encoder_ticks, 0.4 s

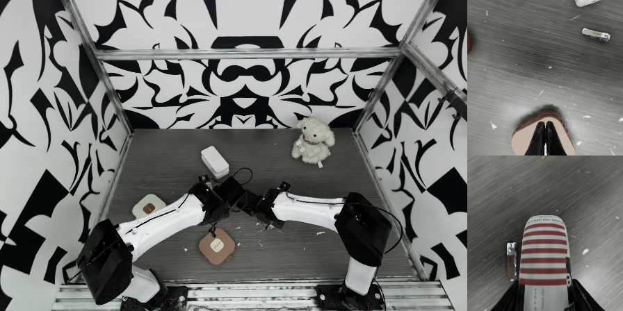R joints 53 107 69 -53 35 88, 274 -97 58, 47 -33 -82, -56 -83 1, 51. L joints -47 85 63 -56 -22 -62, 242 135 122, 39 12 -91, 28 -96 0, 0. Camera -122 67 885, 63 -1 -78, -1 -100 1
2653,3261,2835,1450,2447,3049,51,1518,3011,2765,1414,1792,1346,0

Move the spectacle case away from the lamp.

2717,3230,2750,1347,2535,3287,11,1518,3011,2765,1414,1792,1346,0
